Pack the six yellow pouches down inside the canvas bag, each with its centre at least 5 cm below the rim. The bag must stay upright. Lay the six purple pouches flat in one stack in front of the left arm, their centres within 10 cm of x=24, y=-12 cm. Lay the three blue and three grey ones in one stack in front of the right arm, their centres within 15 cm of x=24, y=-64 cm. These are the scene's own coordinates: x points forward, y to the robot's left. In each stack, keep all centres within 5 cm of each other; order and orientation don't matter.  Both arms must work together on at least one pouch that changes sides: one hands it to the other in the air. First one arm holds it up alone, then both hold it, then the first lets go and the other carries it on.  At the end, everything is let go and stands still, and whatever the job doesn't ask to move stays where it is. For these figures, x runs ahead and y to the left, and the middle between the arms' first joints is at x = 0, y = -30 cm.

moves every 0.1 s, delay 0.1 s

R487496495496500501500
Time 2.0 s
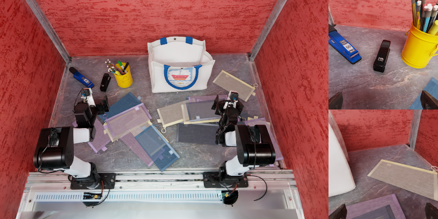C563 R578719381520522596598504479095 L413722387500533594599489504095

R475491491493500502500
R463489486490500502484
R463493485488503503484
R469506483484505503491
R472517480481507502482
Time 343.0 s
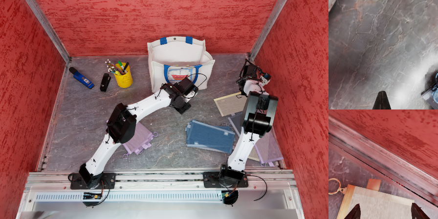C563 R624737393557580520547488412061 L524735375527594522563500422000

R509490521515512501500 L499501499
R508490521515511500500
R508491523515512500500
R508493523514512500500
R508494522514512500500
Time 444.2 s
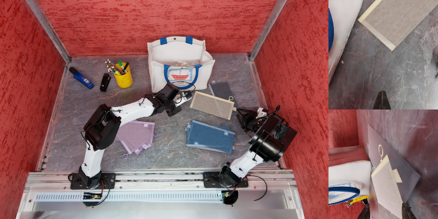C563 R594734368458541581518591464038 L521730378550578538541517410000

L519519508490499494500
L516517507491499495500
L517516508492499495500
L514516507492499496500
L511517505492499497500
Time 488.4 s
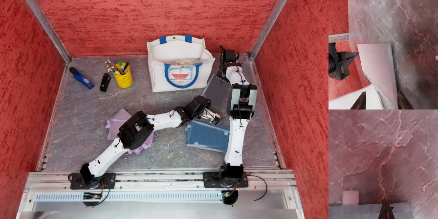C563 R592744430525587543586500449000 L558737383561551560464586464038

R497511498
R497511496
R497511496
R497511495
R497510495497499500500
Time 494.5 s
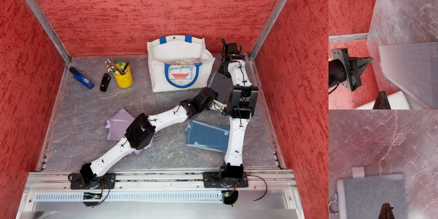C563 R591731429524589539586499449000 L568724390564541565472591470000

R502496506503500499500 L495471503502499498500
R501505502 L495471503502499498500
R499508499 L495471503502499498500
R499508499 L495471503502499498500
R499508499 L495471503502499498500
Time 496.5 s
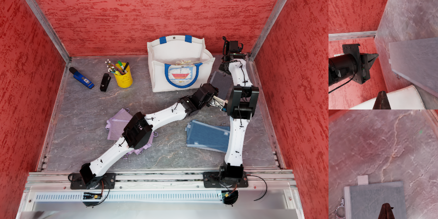C563 R592730430525587542586499449000 L567717391564538566474592471000

hold
L501497500
L501496500
L501496500
R498498501500495501500 L489501497499503501514
R495498503500490501500 L478505495497505503509
R493501504500486501500 L470515493496508505527
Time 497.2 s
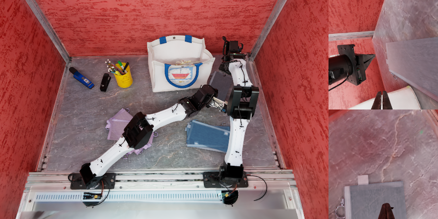C563 R591730431524588542588499452000 L564725390563544564470590469011

R493504505501484501500 L472501496498510502519
R494506505501483501500 L479484498501511497511
R497503505502487501500 L490472498503509495500
R497500507504489500500 L497473496503509495511
R497502507504490500500 L500477495503509496511
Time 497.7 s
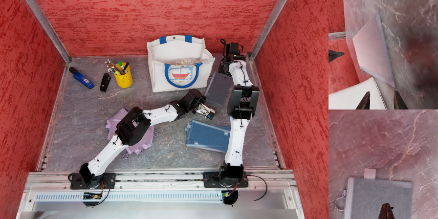C563 R589734431516589543595499468000 L553737390564553557461585465034

R497503506504490500500 L498483494502508497506
R498499507505492501500 L497485495501507498500
R499497507505493501500 L496482498501506497500
R500495506505494501500 L497479500502505497500
R500495506505495501500 L497482499501505498500
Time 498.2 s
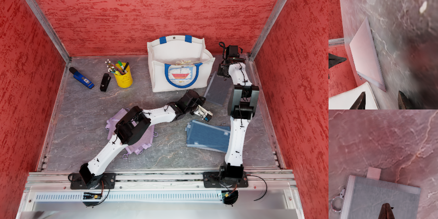C563 R588738431512589544597499477000 L552740388567553552459585467039

R500495505504495501500 L496485498501505499500
R500494506504496500500 L495487498500504500500
R500494506504496500500 L494490497500504500500
R500494505504497501500 L494490497500503501500
R500495504504498501500 L495490497
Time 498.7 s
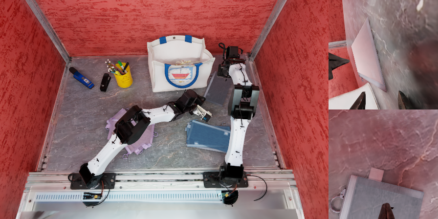C563 R587738432510588546598498481000 L552740388570551550460586469039

R501495503503499501500 L495490498
R501494503503499501500 L494490498
R501492504504499501500 L494490498
R501492504504500501500 L495490498
R501493503503500501500 L495490498
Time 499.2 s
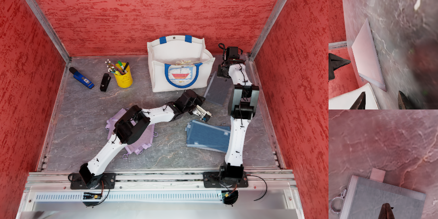C563 R587740432509588546598499482000 L552740388570552549458585469039

R502491502 L498490498
R501491502 L500490498
R500491502 L502491499
R500493501 L502494500
R499496501 L502498500
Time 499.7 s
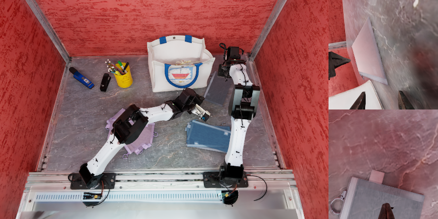C563 R588738432509587548598500482000 L551738387570553549457585469039

hold
R500502499
R499502499
R499502499
R500502499
R500502499
R500502499
R499502499
R499502499
hold
R502509507 L501495501501501499500
R504514514 L501492502
R504515515 L501491502501501498500
R504524509 L504493504
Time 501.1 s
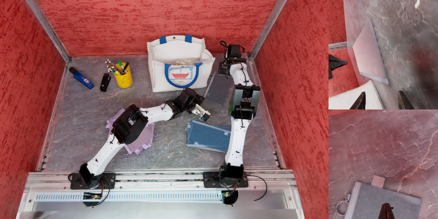C563 R588734437509585552598500482000 L551738387570553548457585469039

R503532499495501501500 L508495507
R502530498495501500500 L511496507
R502527498496501500500 L512503505501501499500
R502525499496501500500 L507518501
R502525499497501500500 L502529498497501505500
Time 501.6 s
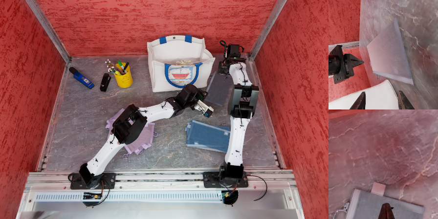C563 R588737437509586551598500482000 L555730390573546550463589473039

R502526499497501500500 L499532498496501505500
R502525499497501500500 L499528498497501505500
R502524499497501501500 L499524499497501504500
R502526498497501501500 L499524498497500504500
R501529497497501500500 L498522498497500504500
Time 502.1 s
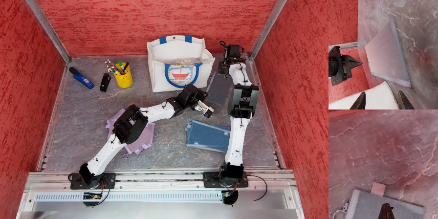C563 R588738437509586551598500482000 L555733390573548549461588472039

R502530495496501500500 L498516498498500503500
R502527495 L499507500
R501520498
R501517499 L501497501
R501513500 L501497501
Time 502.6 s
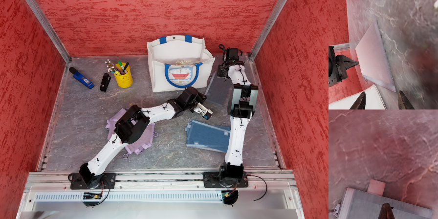C563 R588743435509587549598500482000 L554738389571551548458586470039

R501513500 L500498501
R501513499
R501513499
R501513499
R501510498
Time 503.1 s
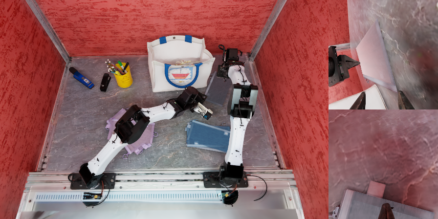C563 R588744436509586550598500482000 L554737390571551548458586471039

R501510498
R501509497
R500509496
R500509496
R500508496
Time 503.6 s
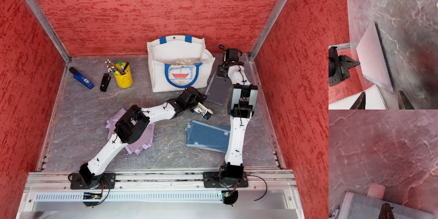C563 R588744437509586550598500482000 L554737390571551548458586471039

R500508495
R500508496
R500508496
R500508496
R500508495
R500507495
R498497497
R496486499498499500500
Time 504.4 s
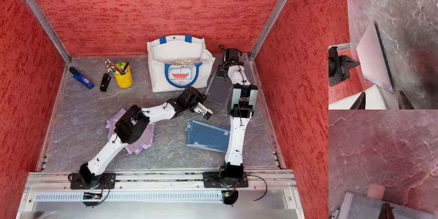C563 R588744437509586550598500482000 L554737390571551548459586471039

R499486501
R502487503499500500500
R502492503
R502496503
R502497501
